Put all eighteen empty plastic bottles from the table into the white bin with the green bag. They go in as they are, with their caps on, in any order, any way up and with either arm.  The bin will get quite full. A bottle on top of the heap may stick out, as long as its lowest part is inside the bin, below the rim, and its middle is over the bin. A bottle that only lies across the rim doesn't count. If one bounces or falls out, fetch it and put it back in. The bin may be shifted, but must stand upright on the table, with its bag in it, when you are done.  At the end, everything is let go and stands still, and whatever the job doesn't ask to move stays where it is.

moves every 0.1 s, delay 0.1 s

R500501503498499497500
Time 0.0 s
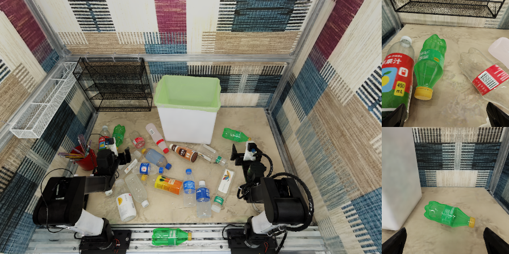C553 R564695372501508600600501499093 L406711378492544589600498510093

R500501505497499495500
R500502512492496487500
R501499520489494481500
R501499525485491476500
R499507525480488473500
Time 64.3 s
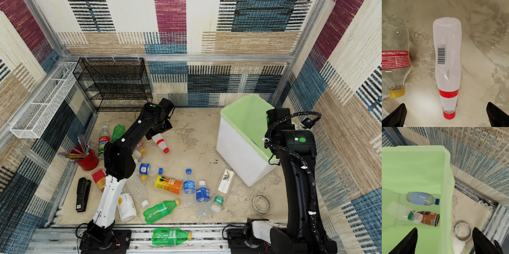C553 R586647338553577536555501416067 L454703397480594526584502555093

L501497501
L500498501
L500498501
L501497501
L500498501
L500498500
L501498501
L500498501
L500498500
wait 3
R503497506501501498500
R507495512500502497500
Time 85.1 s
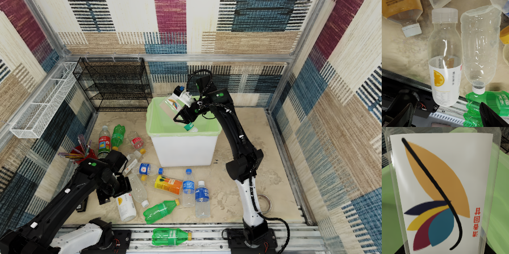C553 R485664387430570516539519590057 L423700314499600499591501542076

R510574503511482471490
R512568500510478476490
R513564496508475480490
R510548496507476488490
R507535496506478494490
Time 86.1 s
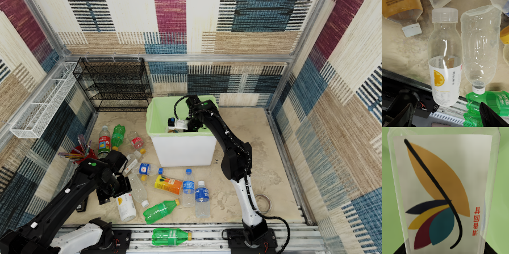C553 R490694383455589502504500600075 L423700314499600499591501542076

R500502502500497503500
R500502502500498503500
R500502502500498503500
R499502501
R499502500
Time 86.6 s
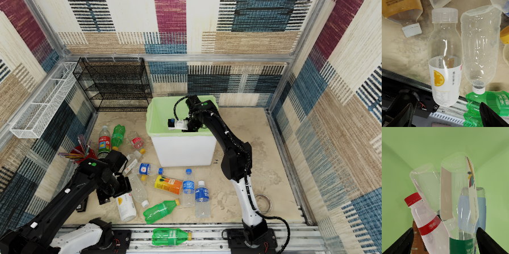C553 R490694383454589502502499600076 L423700314499600499591501542076

hold
hold
hold
hold
hold
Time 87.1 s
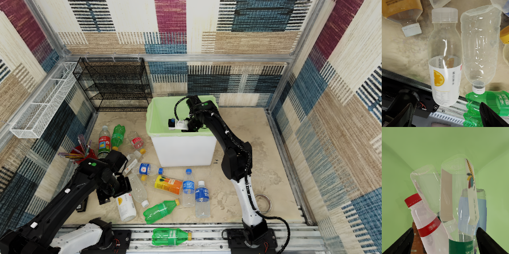C553 R490695383452588501501499600076 L423700314500600499591501542076

R496495500502498502500 L499508500
R491490501504496504500 L499517500
R480475502510490510500 L498535500
R471461503515485516500 L498548500
R465443505521480523500 L499553503
R460432503524476528500 L501551508504501499500
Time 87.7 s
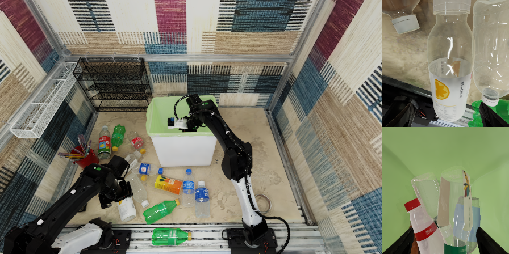C553 R485688385442582504492489599076 L422713310498600495590504543076

R463426499526474530500 L503539511505501498500
R467424496527473531500 L503529512505501498500
R476427494528473531500 L502518511505500499500
R484425495530475531500 L501512508503500499500
R495421491532477530500 L500510505502500500488
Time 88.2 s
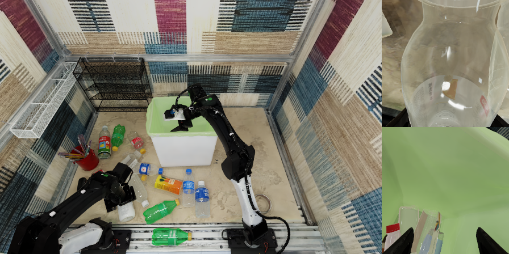C553 R474665386416555503473454584076 L423723313500600499591500542076

R506411489535480530500 L499509502501500500488
R515404474534486524500 L498507500500500501460
R519401461533490518500 L498504499499500501464
R521416447526496508500 L498496499499500501466
R521432440521500500500 L499488500499500501467
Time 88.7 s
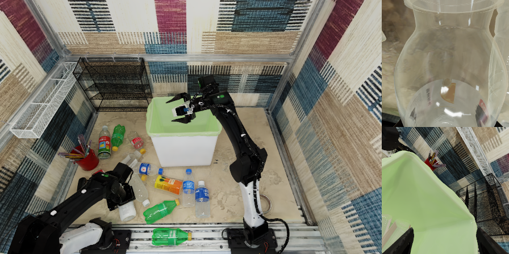C553 R479638379405532505477422559076 L423724313500600500591500542064

R524467435514503490500 L500466504501502500467
R524493433510505481500 L501445509503503500490
R527523433508504473506 L504428517508509500490
R530540434509503467506 L505423520510514501490
R533554437510500463506 L506426522512519503490
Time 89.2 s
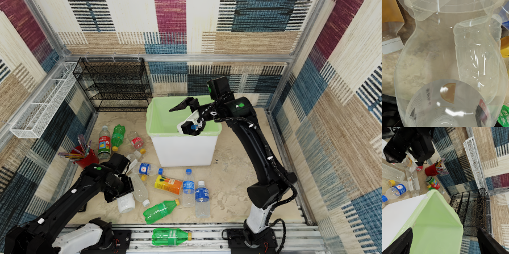C553 R487633352413548509462421548081 L426702321504599510592492538064

R535559441512498461500 L506428525515522504490
R537562446514495461505 L507431530516524505490
R539563449514493461500 L509433534518525507490
R539562453515491461505 L512433539520526508490
R539560457515490462500 L514433541522527508490
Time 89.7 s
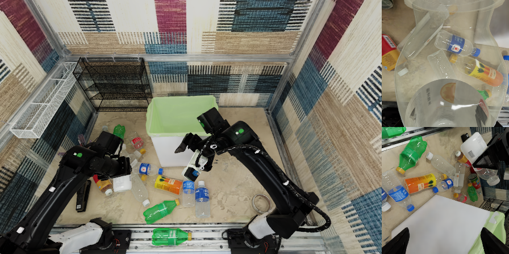C553 R496657326442581506425443533088 L432671334509594532599487509064

R539561460515489463500 L515433543524527509490
R540561463515488463500 L517433544525528510490
R538562467515487465500 L522434544526528511490
R536562471515487466500 L525434546527528511490
R531557481513490473500 L531436547528528510490
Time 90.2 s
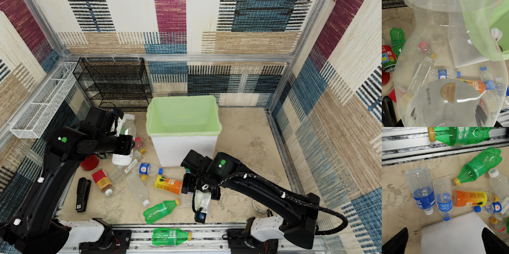C553 R506684305484599505402483507089 L440644349518581555596496473064

R524550489513493480500 L535436549529527509490
R514534501511498489500 L548444552526526503490
R507522505509500495500 L559451555524525496490
R501508508508501499500 L571469556516524487490
R501502507506501500500 L579483555510523481490
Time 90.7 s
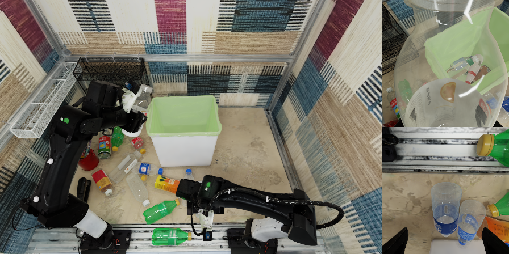C553 R512700301500599510400500499089 L457625367536565567584508447064

R501498505505501499500 L583497551504525477490
R503498504505500499500 L585505547500526474490
R505498504504500498500 L580517538496529475490
R505498503504500498500 L576524532493531476490
R505497502503500498500 L563540522493529484490
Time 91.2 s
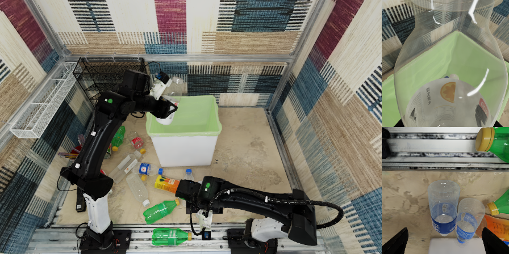C553 R511700302499599513400499499089 L485637383567559545565483426064

R504498501 L553551516493527492490
R504498501 L535562511499521506490
R504498500 L523568512506517517490
R503498499 L509571508510515527490
R502498499 L499571508514514534490
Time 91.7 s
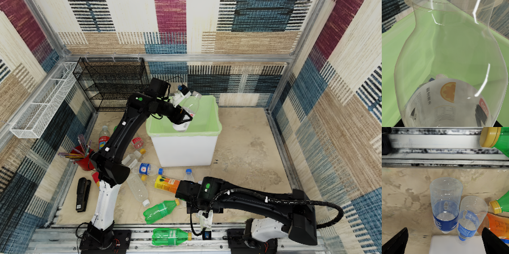C553 R512700303500599515400501499089 L498662388569568524548481414064

L488570510514514538490
L479567511514515539490
L474560510512516537490
L472554508510517535490
L476545506506515529490
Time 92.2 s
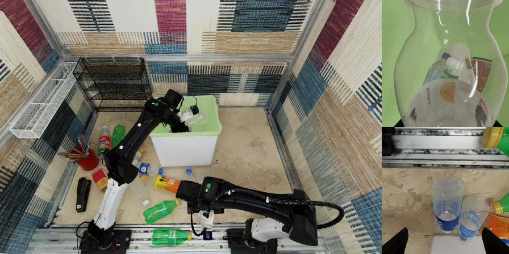C553 R513700302501599514400501499089 L491684388538589525533512406064

L480540504503513524490
L486533504501511518490
L489524504502509514490
L495516504502507509522
L499511504502505505522
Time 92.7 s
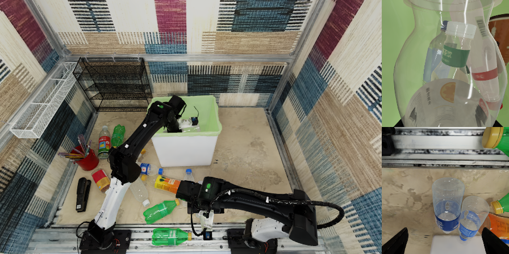C553 R513700302501599514400501499089 L485693389520595523518520404065

L502510503500503503519
L503510502
L503510502
L503511502
L503510503
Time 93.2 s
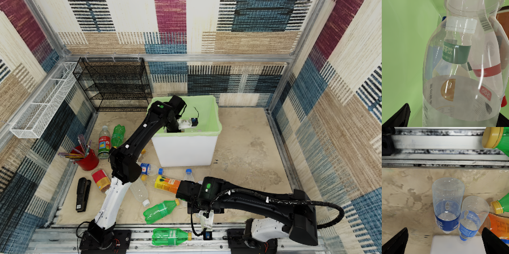C553 R513700302501599514400501499089 L485693388519595523516521403084

L503509503
L502507503
L502500503
L501494503503500498500
L501493502
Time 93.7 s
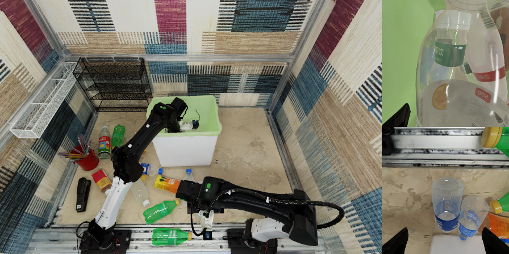C553 R512700302501599515400501499089 L485697389517596522515519403084

L500494501
L500487500503500498500
L499485500503500498500
L499487499
L499492499
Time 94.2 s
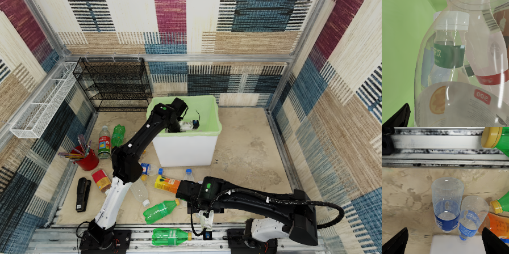C553 R512700302501599515400501499089 L486696389519595524515521403084

L499498499
L499503499
L499503499
L499504499
L499503499
L499503499
L499502499
L500502499
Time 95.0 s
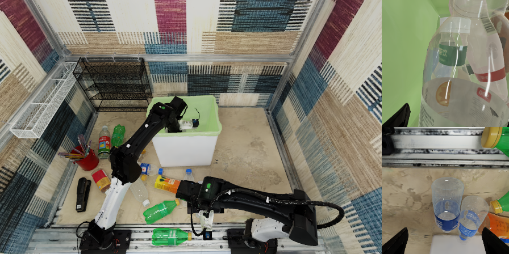C553 R512700302501599515400501499089 L486695389519595524515521403084

L500502499
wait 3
R499509501 L502496499499497498500
R498517502 L504491499499494495500
R497535504501499500500 L509478501499486488500
R498551505500498499500 L514467502499479480500
R498558507 L518453504499472473500
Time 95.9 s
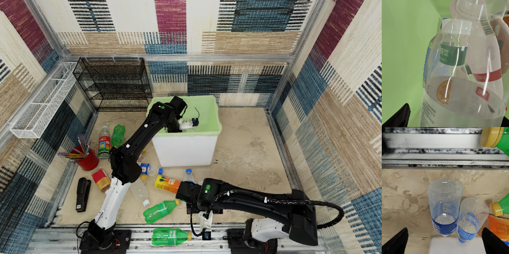C553 R512706302500599515400500499089 L487692389522595524525519405084

R496557509 L519445506500468469500
R494544509 L519437508501466465500
R494533507501498503500 L518435510501465463500
R494522505501499503495 L517435510500466461500
R498517504501499501495 L516434512500466460500
